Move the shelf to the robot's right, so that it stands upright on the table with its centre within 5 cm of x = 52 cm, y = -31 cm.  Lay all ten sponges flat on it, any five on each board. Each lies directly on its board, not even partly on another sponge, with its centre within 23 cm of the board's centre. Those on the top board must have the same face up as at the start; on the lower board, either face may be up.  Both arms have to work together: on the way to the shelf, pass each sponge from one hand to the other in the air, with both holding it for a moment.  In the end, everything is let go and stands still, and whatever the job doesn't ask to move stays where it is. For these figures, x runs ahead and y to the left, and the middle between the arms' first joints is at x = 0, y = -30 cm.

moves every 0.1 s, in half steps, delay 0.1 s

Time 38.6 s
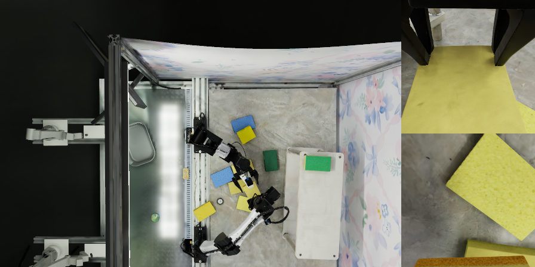C591 R573972153501600494411498455055 L563973169542524413410500457085

L510482494
L512482494496500494500
L512480494496500494500
L510482494496500494460
L508486496498500496460
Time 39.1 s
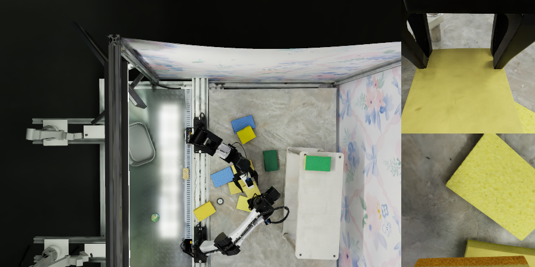C591 R573972153501600493411498455055 L563973168542524412410500457073

L504492498498500496460
L502492498498502496460
L502492498498502498460
L502492498498502498460
L500492496
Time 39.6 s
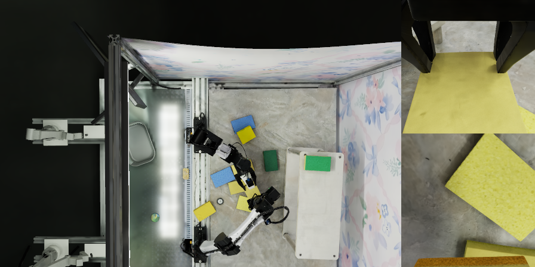C591 R573972153501600493411498455055 L564972168542524413410500457055

L498492496
R500500502502500500538 L498492496
R500500502502500500538 L500492498
R500500502502500500531 L500494498
hold
R496500498 L496510504
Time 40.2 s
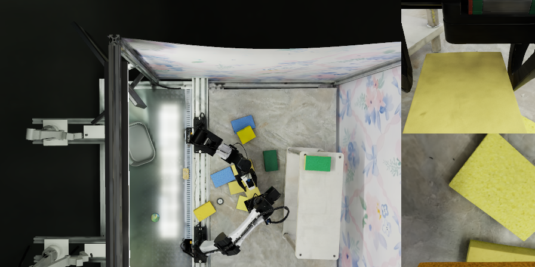C591 R574972153502600494411499455091 L564970167541522411409501458055

R496500498 L496510506
R496500498 L496510506
R502496488500494500500 L496510504
R506490478498490500500 L496510504
R512478468502478496500 L496510504
R516464462506470490500 L498508504
R492458460510454486500 L500506504
R468456468512440482500 L500502502
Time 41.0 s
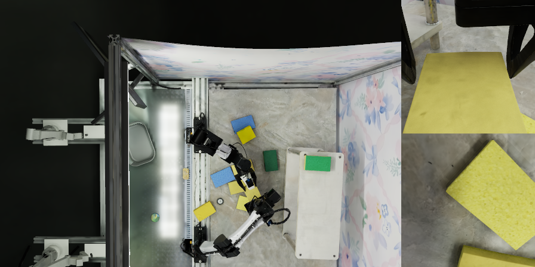C591 R573971150502600494416499446091 L564971167541522411409501458055

R434462476510426482500
R418470488510418482500
R402478492506414484495 L506518522506488508490
R404482492506414484495 L506534538512480516490
R410486494508416484500 L516522562518456520490
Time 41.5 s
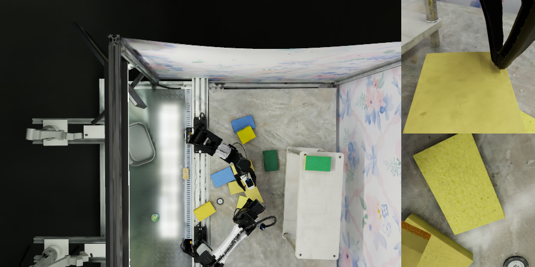C591 R555966144509600501447506416089 L563972168542524412410500457055

R410492496510418484500 L530504578522436522490
R410504500512418484500 L544446572520416512490
R410514502512420484500 L552410560518404506490
R408524500512420484500 L554370536514402498490
R408530502512422484500 L556346530510402492490
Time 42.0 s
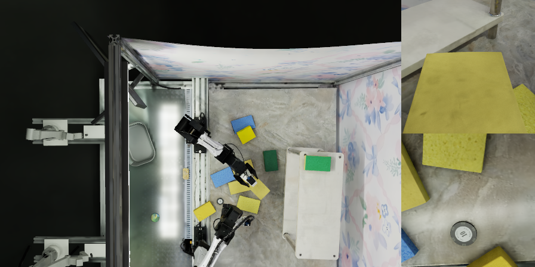C591 R531967140512599511497512401088 L567961177570531436432503427055

R408534502514424486500 L546348528510404494490
R408532506514426486500 L538350526512406494490
R414536512516432486500 L534356512512414496490
R418538518518436488500 L530358502512422496490
R442548518516454490500 L544374482506442500490
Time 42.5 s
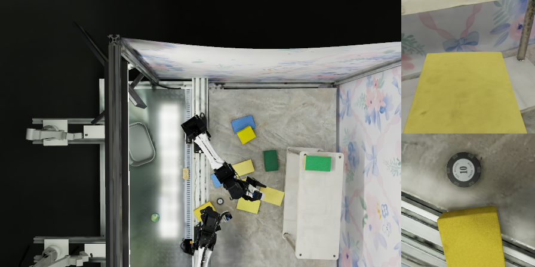C591 R507975136509597521546515412088 L574923171594524475473507404055

R462552520516470492500 L558388462502460502490
R486546512508486494500 L592426450498484502490
R498538502502494496500 L620454444496502500490
R506518508 L648484464496506498490
R506508510 L658492468496508496490
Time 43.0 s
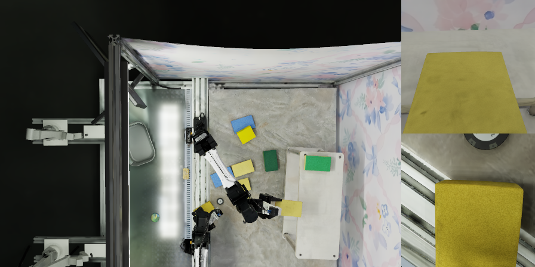C591 R499986134506597522560514421088 L594901161598520492491502400055

R506500514504498496500 L644496474492506492490
R508500514504498496500 L628500480488504488490
R506500512504498496500 L586512492492500492490
R506498514506498496500 L558518502496496496490
R506498512506498496500 L530506500
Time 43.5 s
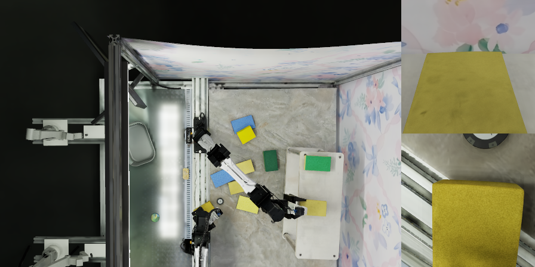C591 R499987134507597523561514422088 L617906161598519494494500400055

R506500508 L516494496
R504500502 L512490494496500494490
L512490494
L510492494
L510494496
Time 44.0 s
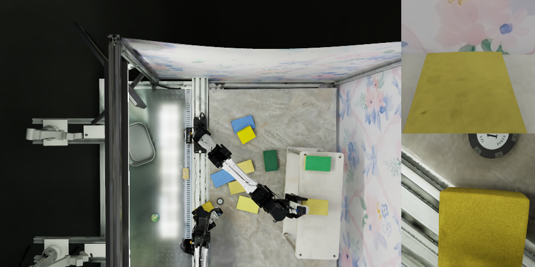C591 R500986135508597525562515423088 L618906161598518495495499400055

L510496496
L508498496
L504496498
hold
hold
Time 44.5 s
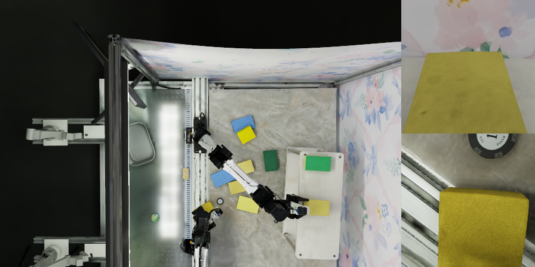C591 R500986135508596525562515423088 L619906161598517495495499400055

hold
hold
hold
R504506502492498502500 L498508500502500502490
R510510506484496502500 L498514500504500504490
R528518520474500504500 L496528500506500506490
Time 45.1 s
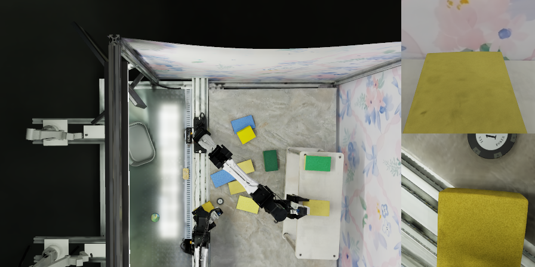C591 R501987135509597522562513422087 L619906161598517494495498400055

R538518536470504506500 L496542500508500510490
R536522548480506504500 L496548500510500510490
R526528550494506504500 L496550500510500510490
R512530536 L496542500508500508530
R506534526506502502500 L496528500506500506530
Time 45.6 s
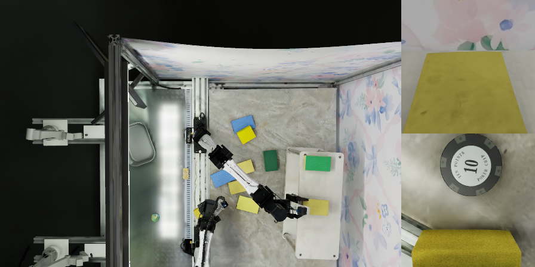C591 R507994139508600505558500418087 L619909160598519495495501400057

R496534506498500504500 L496520502504500506525
R492532484490500506500 L494518500
R492520486492500506500 L486514506504498504500
R492512490494500504500 L476512512504494504500
R494506496 L448498508500498500500
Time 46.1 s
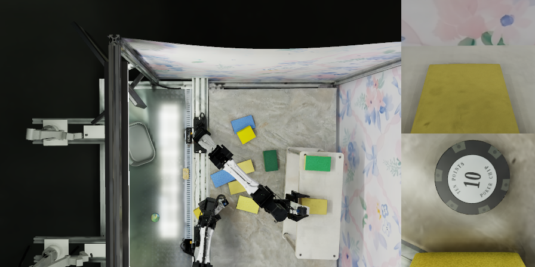C591 R508999140508600504557499418087 L619912160598521495495502400084

R494506496 L424472508494502496500
R494506496 L386474506492514494500
R494506496 L366476502488524492500
R496504496498500504460 L350500510488532490509
R496502498500500504460 L346512512486536488509
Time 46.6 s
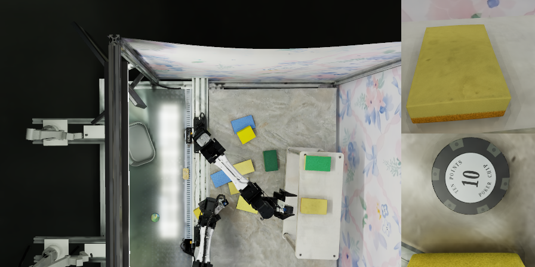C591 R508999139507600503557498418068 L599914161597521485484503401088

R496500498500500502460 L356536516486534488505
R498500498500500502460 L368548516486532488500
R496492480492500502460 L388568514484526488500
R494482464484500502460 L402584512484522488500
R504456448482500502490 L412596508484520488500
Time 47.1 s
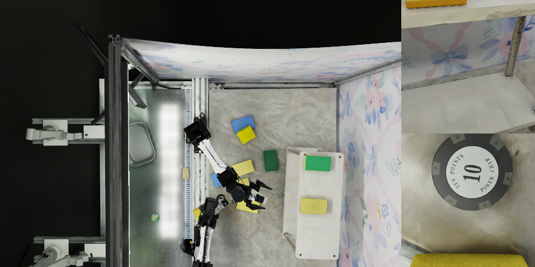C591 R507999138506600502557498418056 L575928166593518467466500406092

R516430442484502500490 L416600508482520488500
R540414430492510496490 L418596510480518488500
R554410414494514494490 L418590512476516488500
R568418396494520492490 L422588510480516490500
R574422390494522492490 L428594512486514494500
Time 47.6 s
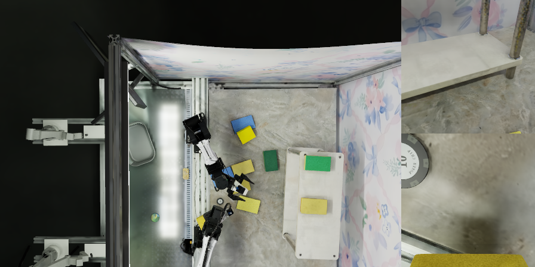C591 R514988127506600498549496413056 L557957168587516453452499412092

R582424392498526490490 L446598514502510500500
R588422398502530488490 L458594518514508504500
R602424416502542480490 L478546514508504502500
R612428434504552474490 L490516510
R614444490504554472490 L496500508
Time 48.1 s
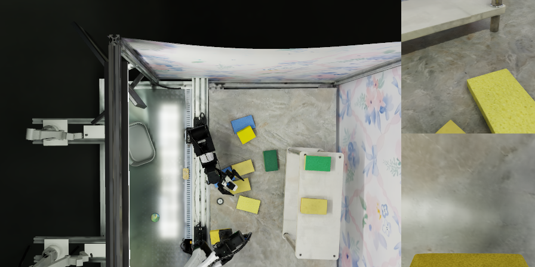C591 R536973106513599498513496401056 L547976169582522447445504417092

R614456536504556472490 L496502508
R604472590502552476490 L496504508
R596480620504552476490 L496506510
R586484630502550480490 L496508508
R580486626500550482490 L496504506
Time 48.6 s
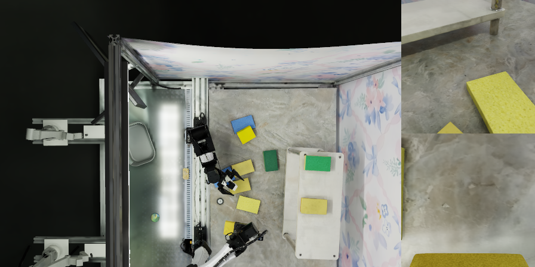C591 R552971120518598492490494401056 L547976170582521447445503417092

R578484622498548484490
R572486618496546486490
R566486612496542488490 L502500504
R560488606496536488490
R550488584500522488490
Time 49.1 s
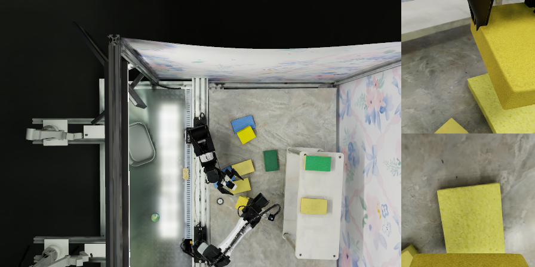C591 R568971148520597488467495406056 L547976170582521447445504417092

R540488566502512488490
R522486530500506492490
R512486512498504492490
R504488498496502494490
R504490498496502494490
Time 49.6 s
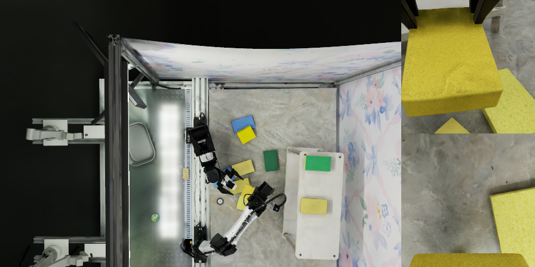C591 R575971160522597489461499408055 L547976170582521447445504416092

R504490498496502494490
R504490498496502494490
R504490500498502494490
R504492500
R504496500
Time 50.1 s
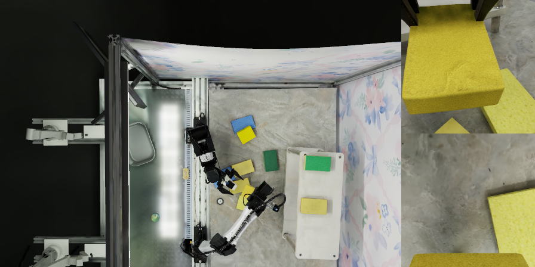C591 R575970159524596488460498408055 L547976170582521447445504416092

hold
hold
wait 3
L510496496500496500500
L520494492500494500500
L542490482498488498500
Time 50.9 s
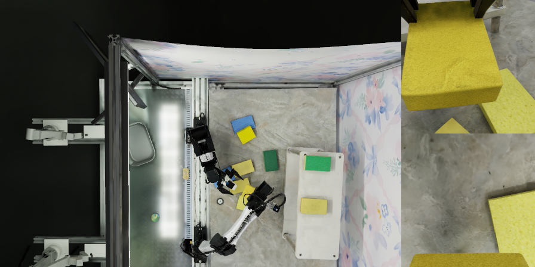C591 R575970159525596487460498408055 L547976170582521447445504416092

L564486474498482498500
L570486468498480498500
L568482468496482498500
L552488474496486498500
L540496482498490500500
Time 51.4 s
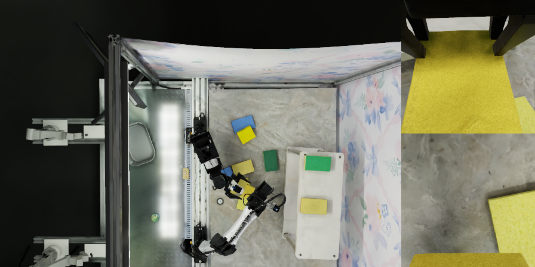C591 R575970159525596487460498408055 L558973165588518456455502411092

L524500490500494500490
L516500494500496500490
L512500494500496502494
L510502494
L510502494
